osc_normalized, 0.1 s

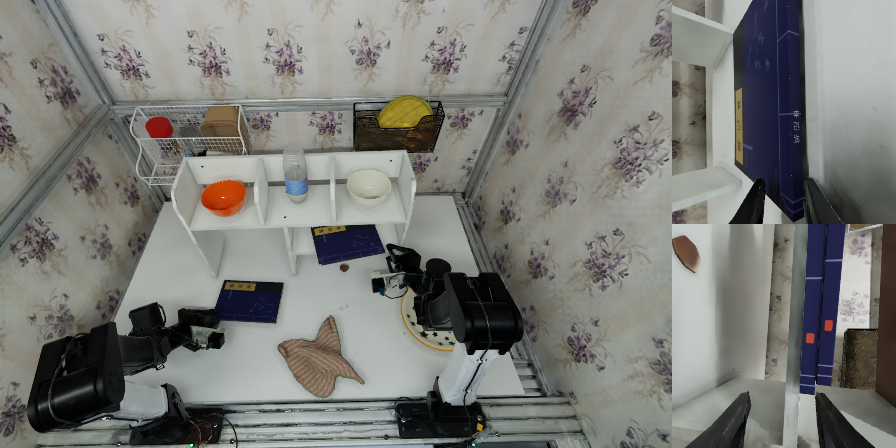R 404 -226 112, 86 48 -15, 14 5 99, 46. L 264 273 21, 66 -53 -53, -59 6 -80, 25. Camera -144 -63 876, 66 -1 -75, -2 -100 -1

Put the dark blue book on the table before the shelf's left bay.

[0.000, 0.000, 0.000, 0.000, 0.000, 0.000, -0.04, 0.000, 0.000, 0.000, 0.000, 0.000, 0.000, 0.42]
